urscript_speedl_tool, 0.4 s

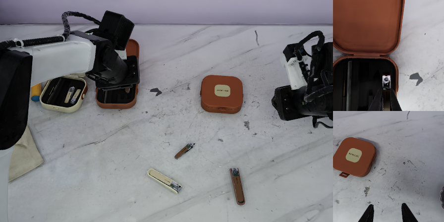R 262 616 484, -15 78 61, 97 0 24, 38. L -108 671 593, 14 88 45, 99 -17 2, 11. Camera 724, -1 80 59, 100 1 0

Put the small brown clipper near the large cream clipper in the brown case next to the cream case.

speedl(in_tool([0.000, 0.000, 0.000, 0.00, 0.00, 0.00]), a=5) # right
rq_move(150) # right
speedl(in_tool([-0.013, 0.006, 0.023, -0.02, -0.04, 0.05]), a=5) # left
rq_move(255) # left
